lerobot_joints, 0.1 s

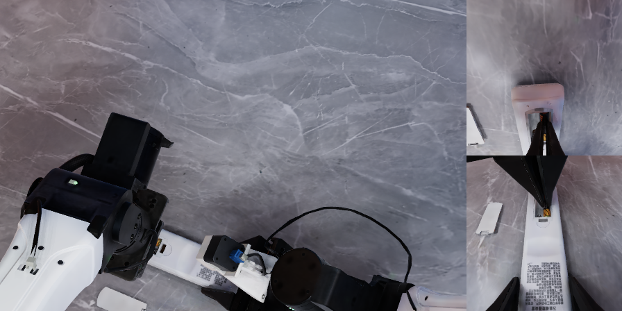R joints 48 101 24 41 -2 2, 247 -18 16, 51 63 -59, 76 -65 -4, 48. L joints -36 117 83 -50 2 -86, 321 65 32, 8 -8 -99, 75 -65 11, 5. Camera 150 -3 768, 30 -10 -95, -32 -95 0
{"right_j1.pos": 48.4, "right_j2.pos": 100.9, "right_j3.pos": 23.8, "right_j4.pos": 40.8, "right_j5.pos": -1.8, "right_j6.pos": 1.6, "right_grip.pos": 52, "left_j1.pos": -35.8, "left_j2.pos": 116.9, "left_j3.pos": 82.9, "left_j4.pos": -50.5, "left_j5.pos": 1.5, "left_j6.pos": -85.8, "left_grip.pos": 5}

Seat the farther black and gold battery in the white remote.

{"right_j1.pos": 48.4, "right_j2.pos": 100.9, "right_j3.pos": 23.8, "right_j4.pos": 40.8, "right_j5.pos": -1.8, "right_j6.pos": 1.6, "right_grip.pos": 4, "left_j1.pos": -35.7, "left_j2.pos": 116.8, "left_j3.pos": 83.2, "left_j4.pos": -50.9, "left_j5.pos": 0.1, "left_j6.pos": -85.5, "left_grip.pos": 5}
